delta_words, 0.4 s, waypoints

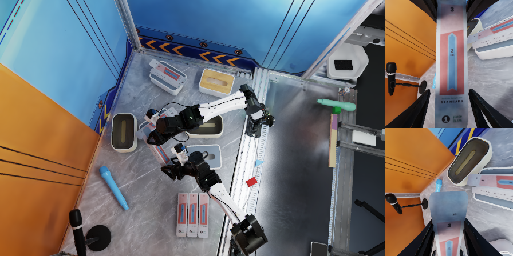R -176 1071 270, -72 68 -16, 47 64 61, 48. L -110 1121 163, -89 41 21, 45 65 61, 70. Camera 1299, 0 96 29, 100 0 0

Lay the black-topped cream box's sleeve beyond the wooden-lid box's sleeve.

R up 3 tipleft 1 close 11 L left 2 up 5 away 6 cw 1 close 10
